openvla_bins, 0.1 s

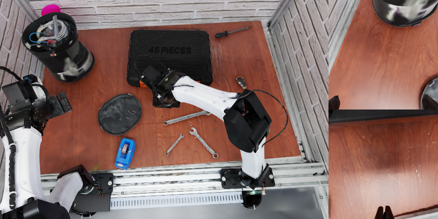R 6 -28 856, -4 16 99, 100 7 3, 3. L -401 -15 741, -21 -20 96, 93 -35 13, 94. Camera 856, 1 -35 -94

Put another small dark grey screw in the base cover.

107 130 127 134 122 111 0 128 128 128 128 128 128 255
